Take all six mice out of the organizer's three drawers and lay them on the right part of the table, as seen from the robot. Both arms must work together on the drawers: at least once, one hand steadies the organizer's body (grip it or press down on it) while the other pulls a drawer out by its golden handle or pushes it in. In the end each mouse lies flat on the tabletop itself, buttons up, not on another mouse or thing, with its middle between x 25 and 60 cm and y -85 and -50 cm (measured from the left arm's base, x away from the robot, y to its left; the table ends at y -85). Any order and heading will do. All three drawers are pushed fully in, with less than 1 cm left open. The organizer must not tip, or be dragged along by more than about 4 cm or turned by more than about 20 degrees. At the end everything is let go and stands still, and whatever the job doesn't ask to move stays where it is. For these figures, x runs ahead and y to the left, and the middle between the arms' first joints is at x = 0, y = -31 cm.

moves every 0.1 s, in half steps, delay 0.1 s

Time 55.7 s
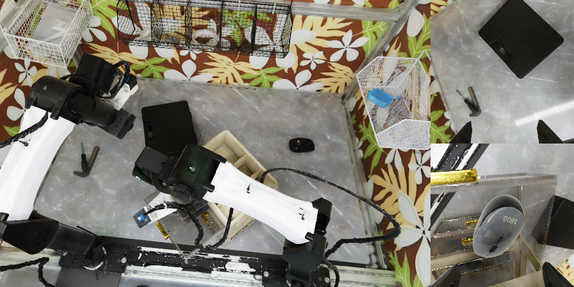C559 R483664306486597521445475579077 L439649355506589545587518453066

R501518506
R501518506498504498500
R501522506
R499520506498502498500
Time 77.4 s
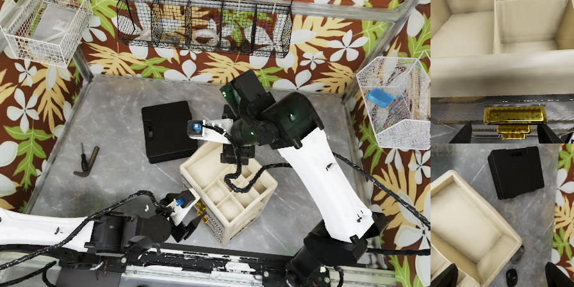C559 R508639335469586540506460591082 L493678307568542560564507423066

R500496498 L528452496498504480500
L526454498498504480500
L526456498498504480500
L503466484498502482500
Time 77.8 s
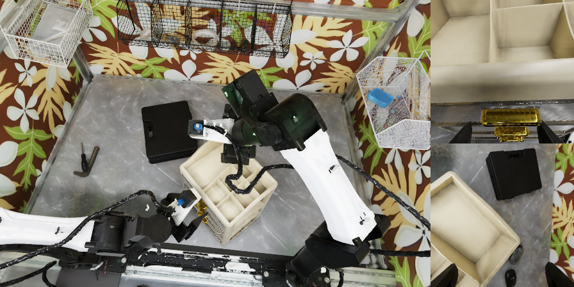C559 R509638334468585541506459591082 L494676307569541559563505423066

L477482468499502486500
L463512465499500488500
L453552468499498494500
L458576482498494504500
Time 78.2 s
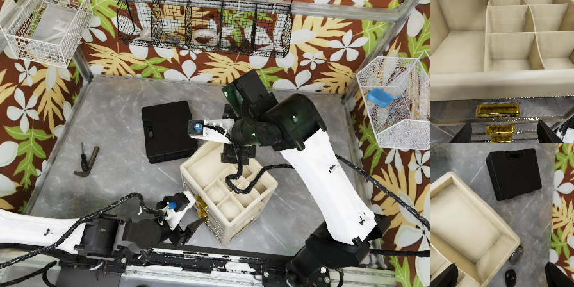C559 R509638335468585541506459591082 L493673302575535557561500420066

L480578498500492504500
L499562508500492498500
L507558513500494498500
L509548511
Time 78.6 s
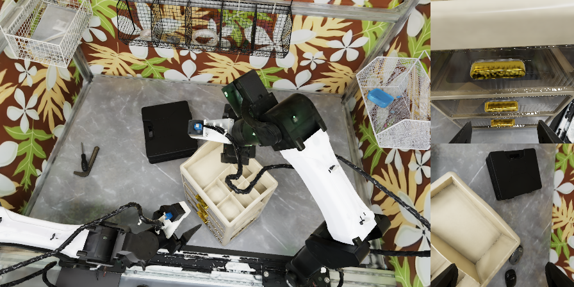C559 R509638334468585541506459591082 L490684301573537558561502421066

L511530515
L515514513499500494500
L515512513
L513514509
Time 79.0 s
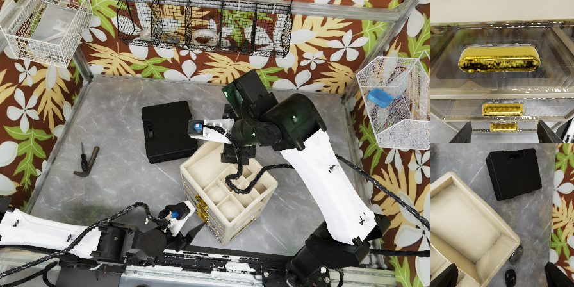C559 R509638334468585541506459591082 L493688304572536559563501423066

L511514507
L511514507
L511514507
L508510505
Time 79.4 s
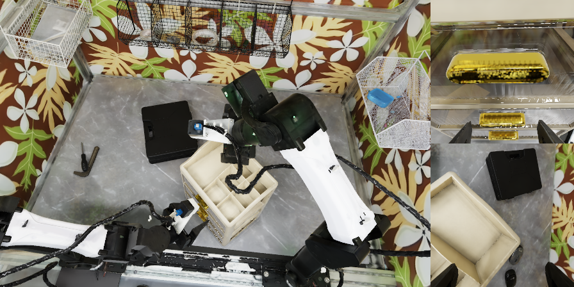C559 R509638334468585541506459591082 L495689305572536559563501423066

L504506502
hold
hold
L500504498
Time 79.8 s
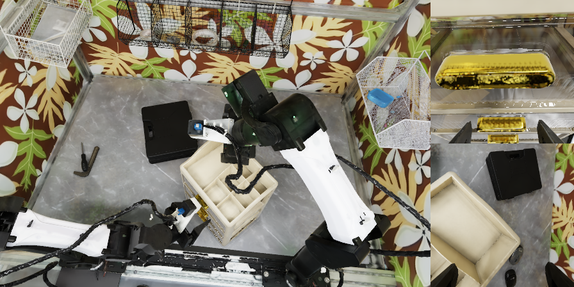C559 R509638334468585541506459591082 L496690306573536559563501422066

L498504500
L498506500
L498506500
L498506500
L498506500
L498504500
L498504500
L498504500
L498504500
L498504500
L498504500
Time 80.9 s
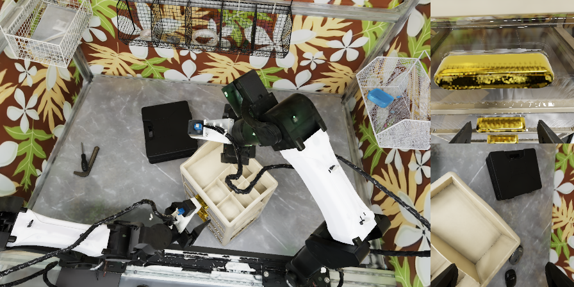C559 R509638334468585541506459591082 L496690306573536558562501422066

hold
L498500502
L499494506500498500500
L499494506
L499494506
L498494504500498500476
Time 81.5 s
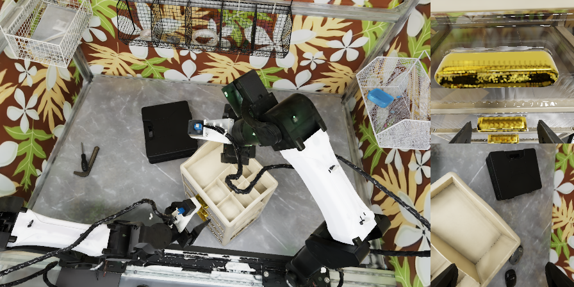C559 R509638334468585541506459591082 L496690306573536558562500422066

L498494502500498500476
L498494502500498500487
L500494500500498500495
L500494500500498500495
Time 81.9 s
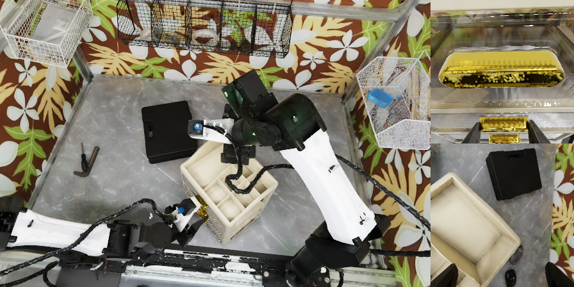C559 R509638334468585541506459591082 L496690306572536559563500422048

L500494500500498500495
L500494502500498500505
L500494502
L483494487
L468496475
L446498463
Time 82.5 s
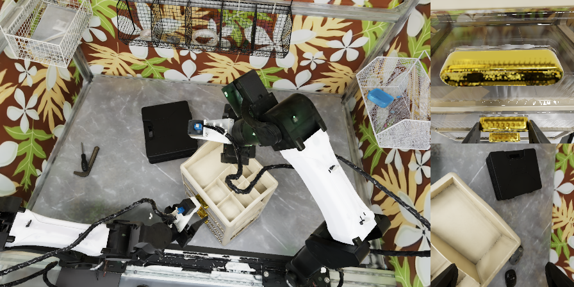C559 R509638334468585541506459591082 L494690306572538558563500422048

L438498457
L436498456
L438498455
L444498459
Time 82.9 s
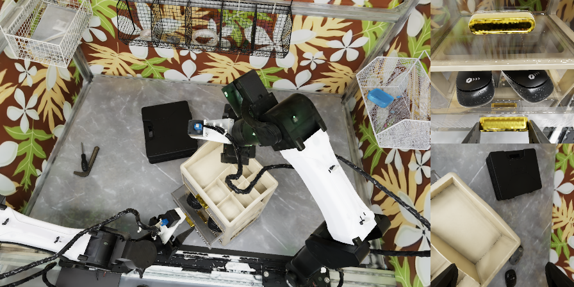C559 R509638334468585541506459591082 L485690298572538558563500422048

L451498466
L464496479
L470496483
L475496486
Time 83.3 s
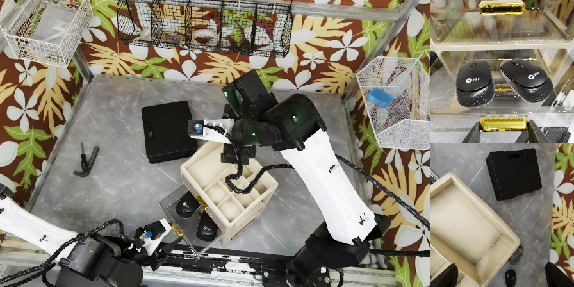C559 R509638334468585541506459591082 L478690292572537558562500422048

L475496486
L479496490
L484496495
L486496495
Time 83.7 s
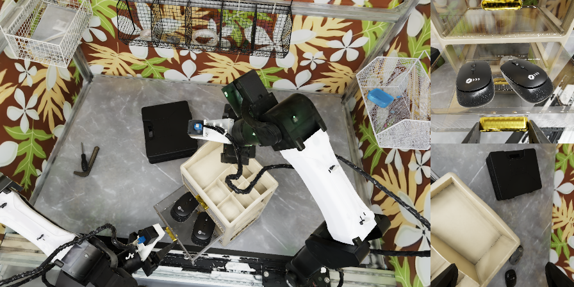C559 R509638334468585541506459591082 L474690289573537558562500422048

L486494495
L483494493
L485494493
L490494499
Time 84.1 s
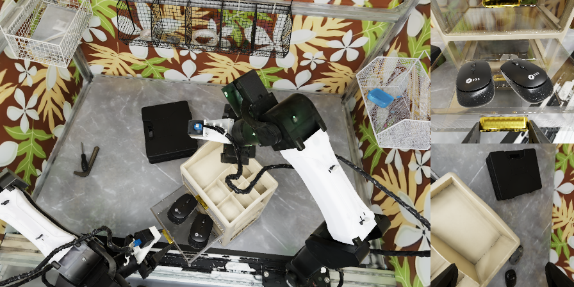C559 R509638334468585541506459591082 L472690287573537558562500422048

L494494503
L496494504
L498494504504496496500
L498494504504496496500
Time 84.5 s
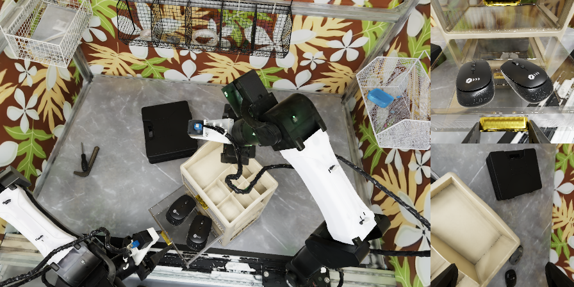C559 R509638334468585541506459591082 L471690287572537558562500422048

L498494504504496496500
L498494504504496496500
L501494506
L501494506
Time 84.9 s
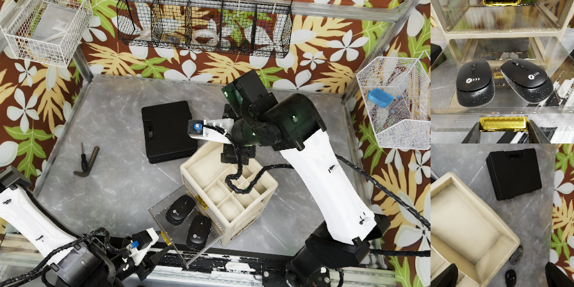C559 R509638335468585541506459591082 L471690287572537558563500422048

L501494506
L500494504
L500494504
L500494504
L500494504
L500494504
L500494504
L500494502
L500494502
L500494504502498498519
L498494504502498498519
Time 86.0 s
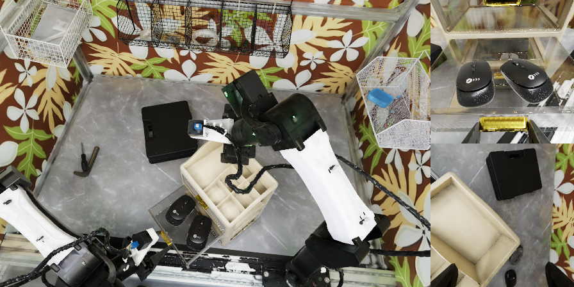C559 R509638334468585541506459591082 L471690287572536559563500423051

L500502498498502502512
L501518488493508509500
L503524486491510511500
L503524486491510511500
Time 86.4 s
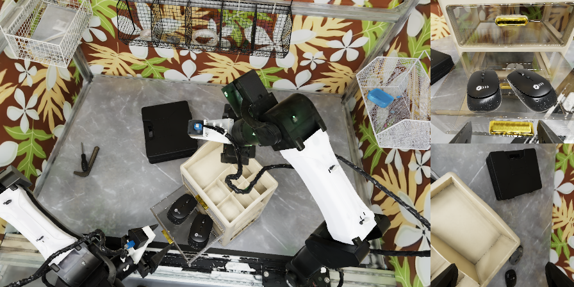C559 R509638334468585541506459591082 L471687289571529564566501425066

L496522482489508511500
L490520479491508513500
L486512481493504511500
L483510485495502510500
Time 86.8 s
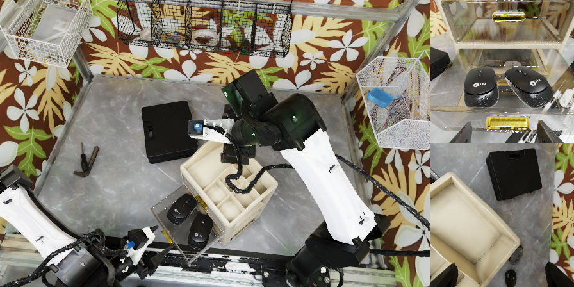C559 R509638334468585541506459591082 L471687287572531561565499424066

L479508494495496512500
L478504500495494512500
L479498508495490514500
L479496512495490516500
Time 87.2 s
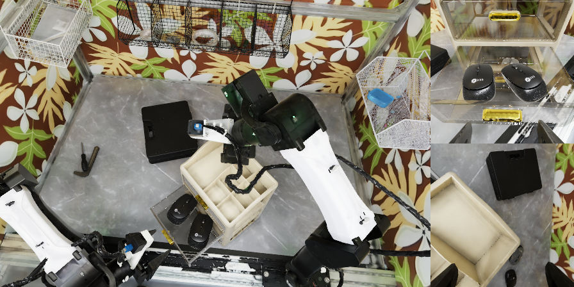C559 R509638334468585541506459591082 L470686285571534561566499425066

L481496516496488520500
L484498520496488522500
L486500521496488524500
L486500523496488524500
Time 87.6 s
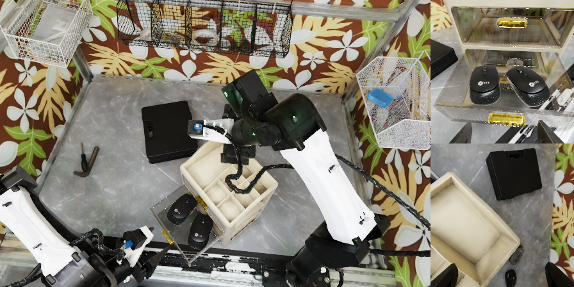C559 R509638334468585541506459591082 L469682286566538564570499429066

L490500521496488524500
L492500521496490526500
L492500523496490526500
L492498523497490528500
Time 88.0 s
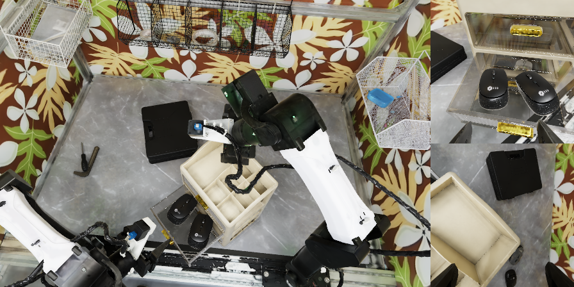C559 R509638334468585541506459591082 L469679290559543568576500435066

L493492531493486531500
L493486539491484535500
L491482555487480535500
L486482564483482538500
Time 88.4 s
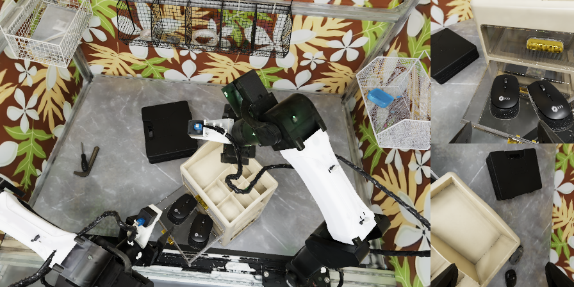C559 R509638334468585541506459591082 L470675297547549573583504444066

L485490552483488536500
L482494550481494534500
L483498552481496532500
L482498550480496528500
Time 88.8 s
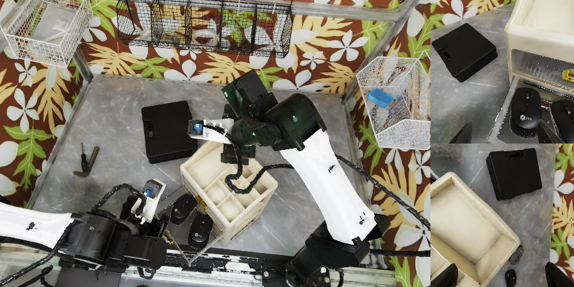C559 R509638334468585541506459591082 L468669309531558576589510456066

L483494552480498524500
L485494552478500522500
L485494552478500518500
L488490551477500514500
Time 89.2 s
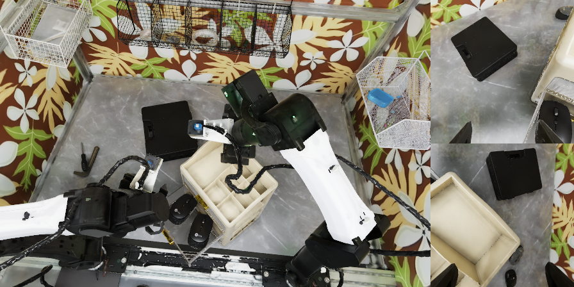C559 R509638334468585541506459591082 L463666321517565574592516465066

L491486553477500514500
L487482557477498512500
L497494534481504510500
L491496531479504510500
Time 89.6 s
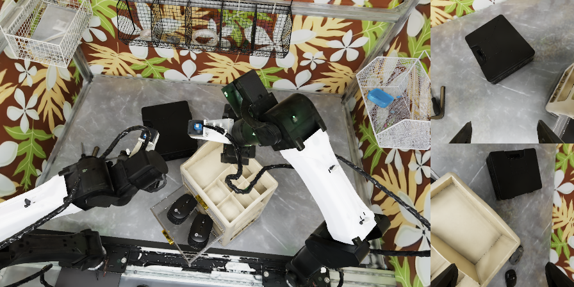C559 R509638334468585541506459591082 L458661332507570571594518473066

L485492537477500510500
L477482554477492508500
L487490535480498506500
R487502491500494498482 L487494531478500506500
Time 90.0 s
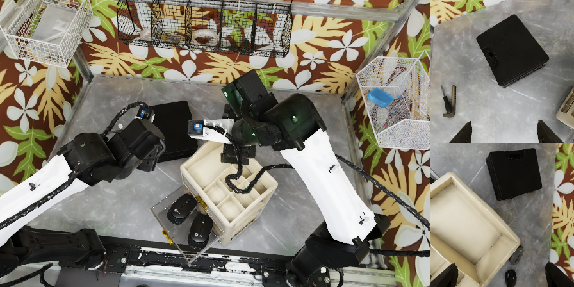C559 R509638334468585541506459591082 L454656342499574567595520478066

R476506480502490496482 L481492536477496508500
R465508473501486494490 L477482554476490506500
R474506478503490494500 L485494535480496506500
R466508475505488492500 L486500525478498504500
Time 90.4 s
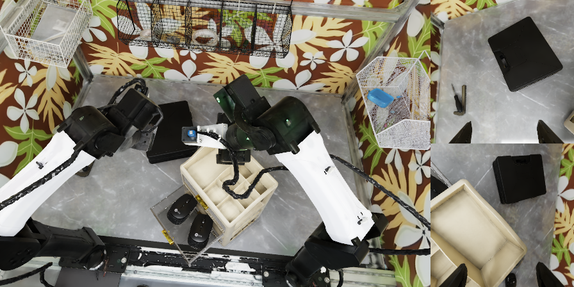C559 R505639331466586538500459591065 L450651351492578562596523484066

R455514466507484489500 L484500522478498504500
R442520457507478487500 L485490531480494502500
R438524455509476487500 L492502519482496502500
R438524461511476487500 L500514500484502501500
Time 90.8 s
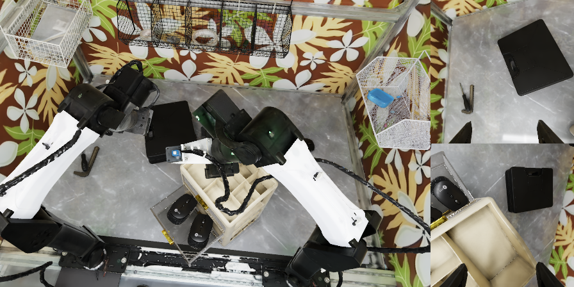C559 R497642323467588535487459590064 L447647358487580558596524489066

R445520469511478489500 L505520488484506499500
R445524471513476485500 L507516489488506497500
R445532471512472481500 L509514491490504497500
R456528476511476483500 L509514493492504497500
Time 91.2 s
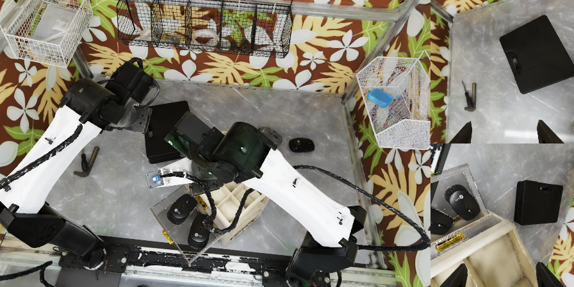C559 R488647315469590532471459587064 L446648358485582556596525488066

R462538477510476479500 L508512495492502497500
R466546479512476475500 L508508497494502497500
R476536484512480479500 L504506500
R479550486512480473500
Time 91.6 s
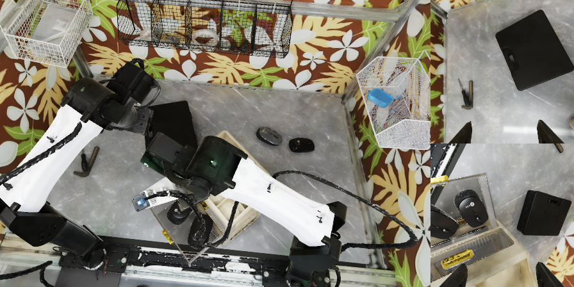C559 R481654310475592530455462581064 L447649357487584553596524486066

R485556489513480469500
R487568489513478463500
R489572489512476459500
R496550496511482469500
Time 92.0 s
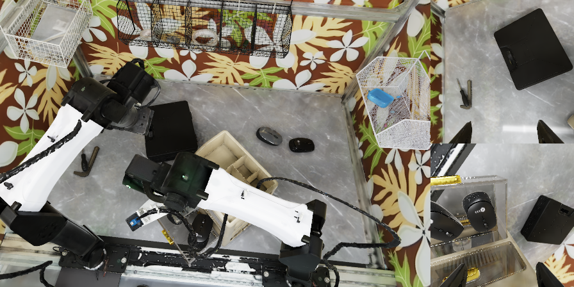C559 R478664306486594530442468574064 L447650357488584552596523485066

R504540502511484471500
R510532501510484473500
R512534501510484473500
R512534501508486473500
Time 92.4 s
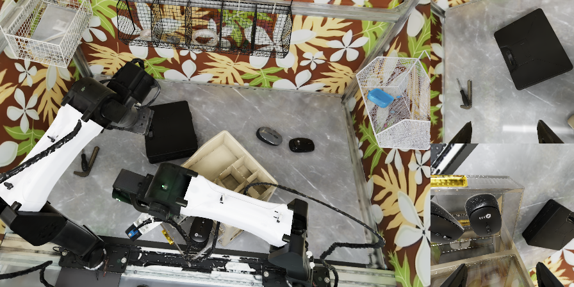C559 R477671306495595532433473569064 L447650357488584552596523485066

R510530501508486475500
R510522503508488479500
R512520501508488479500
R514518501506490481500
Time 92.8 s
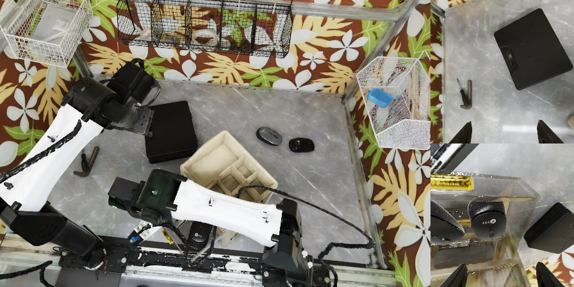C559 R477675305502594534427478565064 L447650357488584552596523485066

R512520501506490481500
R512518503506490481500
R510512503505492484500
R510508503505492488500
